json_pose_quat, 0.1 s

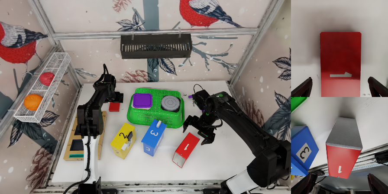R 223 -163 184, -15 28 -95, -58 -80 -14, 90. L 561 278 38, 35 0 -93, -1 -100 0, 90. Camera -109 48 894, 63 2 -78, 0 -100 -3
{"right": {"position": [0.223, -0.163, 0.184], "rotation": [0.111, -0.941, 0.297, 0.117], "gripper": 0.090}, "left": {"position": [0.561, 0.278, 0.038], "rotation": [0.001, 0.984, -0.004, 0.180], "gripper": 0.090}}

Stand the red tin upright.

{"right": {"position": [0.194, -0.149, 0.193], "rotation": [0.031, -0.943, 0.325, -0.059]}, "left": {"position": [0.558, 0.278, 0.047], "rotation": [0.001, 0.983, -0.004, 0.182]}}
